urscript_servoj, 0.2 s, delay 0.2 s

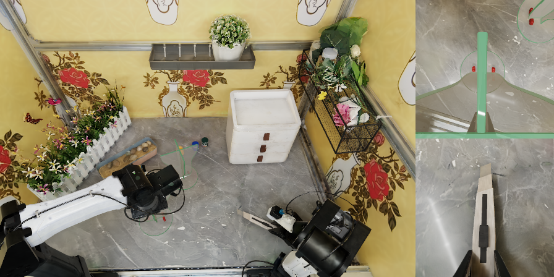R joints -47 84 28 -50 -43 -115, 166 -317 34, 35 62 -70, 88 -48 2, 25. L joints -57 88 74 -73 -17 -74, 196 99 163, 27 11 -96, 32 -95 -2, 5. Camera -138 -71 894, 64 -2 -76, -2 -100 1
servoj([-0.8189, 1.4590, 0.4804, -0.8735, -0.7504, -1.9986]) # right
rq_move(187) # right
servoj([-0.9954, 1.5377, 1.2974, -1.2685, -0.2891, -1.2871]) # left
rq_move(242) # left

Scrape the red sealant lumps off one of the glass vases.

servoj([-0.5393, 1.2219, 0.4636, -1.0260, -0.8493, -1.7374]) # right
rq_move(255) # right
servoj([-0.9908, 1.4992, 1.3032, -1.2701, -0.2921, -1.2025]) # left
rq_move(255) # left
